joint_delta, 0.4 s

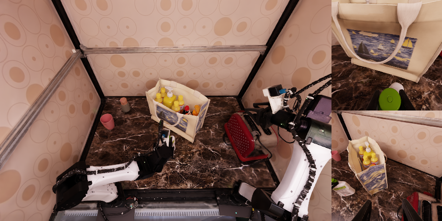R joints -25 66 102 -77 -52 -34, 250 -295 436, 80 45 -40, 49 -87 1, 46. L joints -66 71 35 12 -44 -20, 251 42 191, 91 -30 -30, -30 -95 4, 30. Camera -129 60 881, 64 -1 -77, -1 -100 0

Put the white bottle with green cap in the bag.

R500500500500500500501 L537446596312586461470
